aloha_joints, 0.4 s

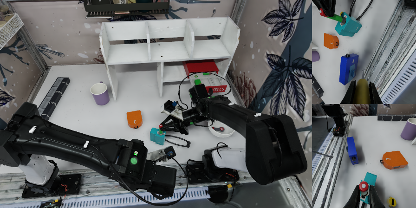R joints 11 62 29 -38 -59 -65, 157 -127 119, 1 88 -47, 100 -2 -2, 13. L joints -104 105 86 -75 -32 -34, 13 -33 137, 53 -7 -85, -81 -35 -48, 19. Camera -227 -69 712, 65 -5 -76, -8 -100 -1
[-1.812, 1.825, 1.497, -1.303, -0.566, -0.594, 0.19, 0.198, 1.081, 0.511, -0.655, -1.031, -1.128, 0.13]

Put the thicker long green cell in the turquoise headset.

[-1.812, 1.825, 1.497, -1.303, -0.566, -0.594, 0.00, 0.188, 1.078, 0.513, -0.661, -1.055, -1.151, 0.00]
